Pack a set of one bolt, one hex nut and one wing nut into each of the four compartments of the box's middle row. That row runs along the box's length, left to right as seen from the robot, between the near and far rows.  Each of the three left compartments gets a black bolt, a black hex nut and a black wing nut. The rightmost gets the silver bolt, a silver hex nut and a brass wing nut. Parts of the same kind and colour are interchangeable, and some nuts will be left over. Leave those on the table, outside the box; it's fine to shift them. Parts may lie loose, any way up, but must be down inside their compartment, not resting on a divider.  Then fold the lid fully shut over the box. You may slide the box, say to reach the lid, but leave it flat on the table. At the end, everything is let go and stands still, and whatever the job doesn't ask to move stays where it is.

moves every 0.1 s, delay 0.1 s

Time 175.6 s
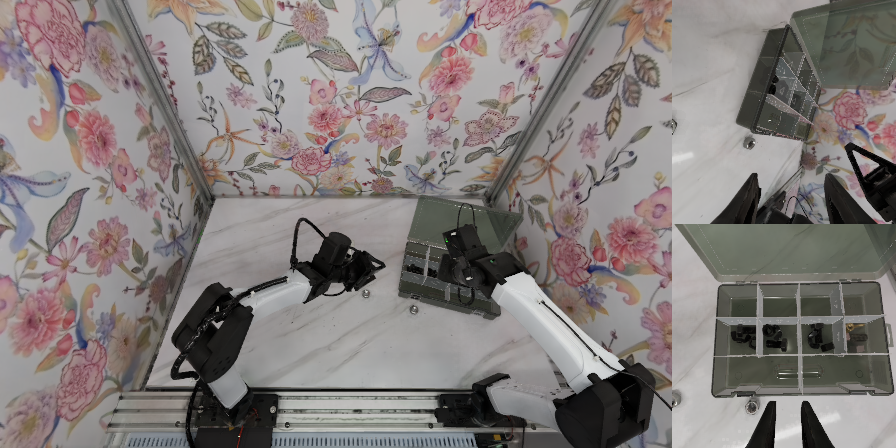C550 R582677360516583553595501470019 L533685359580551531547414518049

R522463540502496498500
R521463541502495498500
R522464541501495498500
R521466540501494498500
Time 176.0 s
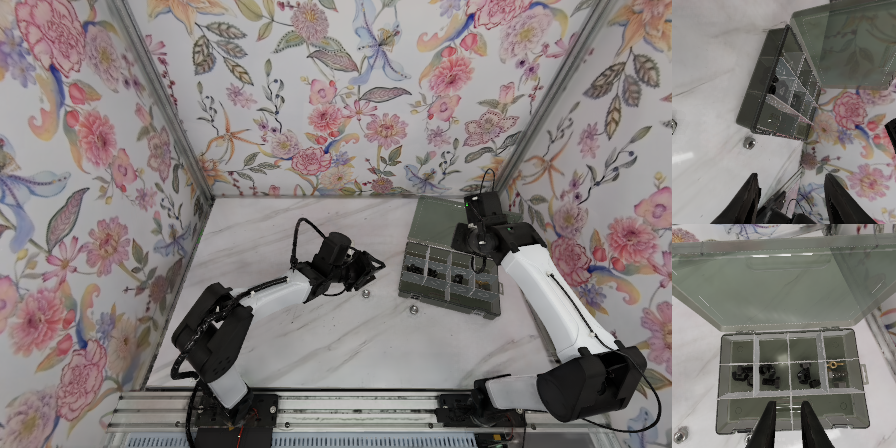C550 R590662374519579558595501468019 L533685359580551531547414518049

R519474538500494499500
R516481535500494499500
R514488533499494500500
R513493535500494500500
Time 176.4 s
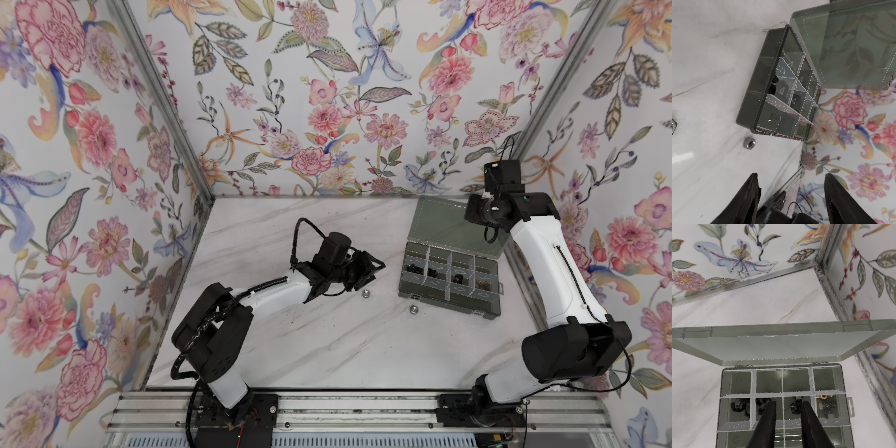C550 R598651387520576562595500469019 L533685359580551531547414518049

R514495538500495500500
R511499532500495500500
R511503534501495500500
R511506535501496500500
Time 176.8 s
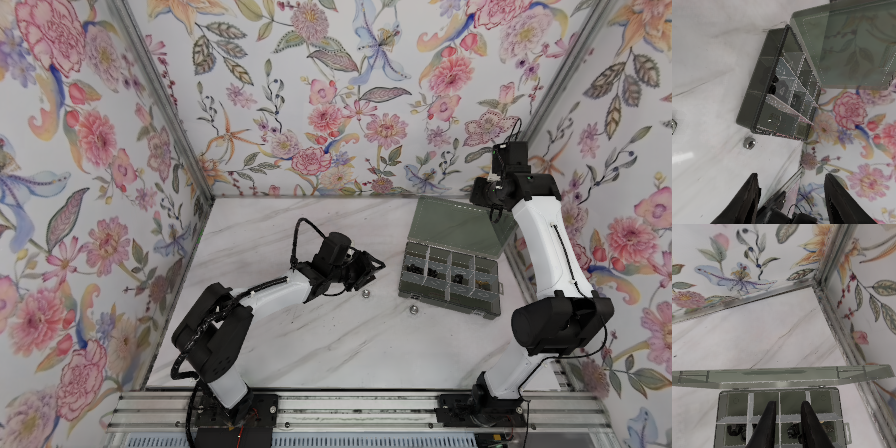C550 R603647398521574564595500470019 L533685359580551531547414518049

R513507541503496500500
R514508545504496500500
R513516543502496500500
R512520541500496501500
